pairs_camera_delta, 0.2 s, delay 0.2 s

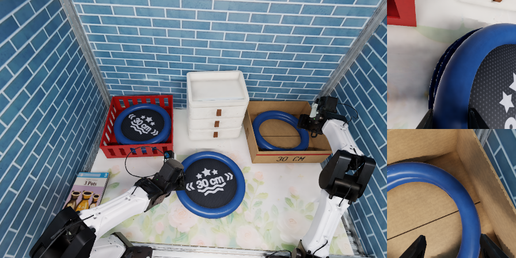R 544 -17 986, 18 6 98, 94 29 -19, 57. L -59 198 841, 27 1 96, 95 -14 -27, 35. Camera 885, 3 -62 -79

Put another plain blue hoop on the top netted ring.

R: grip=+1 | L: position x=+2 y=-3 z=+0 rotation rx=+0.6 ry=+0.5 rz=-0.3 grip=-35
